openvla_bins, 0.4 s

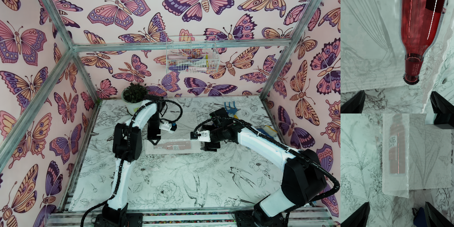R 157 134 863, -44 33 83, -4 -94 35, 74. L -83 130 958, 0 77 64, 3 64 -77, 90. Camera 889, -2 -64 -77

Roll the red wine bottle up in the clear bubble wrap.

128 128 128 128 128 128 212 128 123 136 138 128 128 255
